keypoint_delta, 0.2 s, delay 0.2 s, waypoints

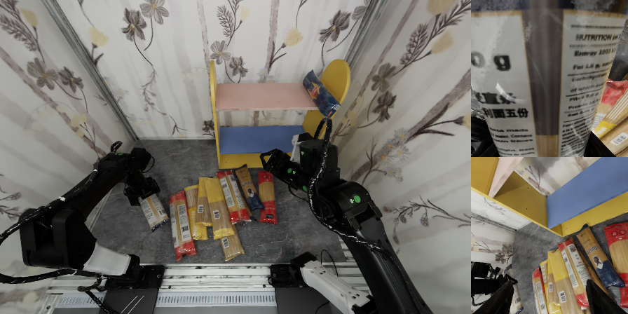R 118 424 330, -40 50 76, 76 65 -3, 72. L -358 667 315, -1 100 -5, 79 4 62, 65. Camera 800, 1 77 64, 100 -1 0

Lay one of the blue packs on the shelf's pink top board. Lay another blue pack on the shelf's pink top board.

R395572469495424506429481494 L501440553465498481540502517
